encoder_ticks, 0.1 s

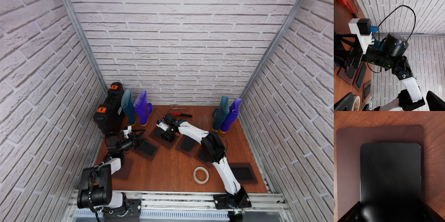R joints 36 139 114 -40 -6 -14, 447 46 34, 27 32 -91, 78 -62 1, 73. L joints 5 87 28 57 64 -88, 345 184 207, 51 -86 -1, 2 0 100, 93. Camera -78 74 936, 64 -4 -77, -6 -100 1
2462,3625,3349,1587,1985,1887,73,2110,3042,2371,2692,2780,1043,93

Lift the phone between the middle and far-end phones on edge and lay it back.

2468,3629,3366,1565,1981,1887,60,2110,3042,2371,2692,2780,1043,94
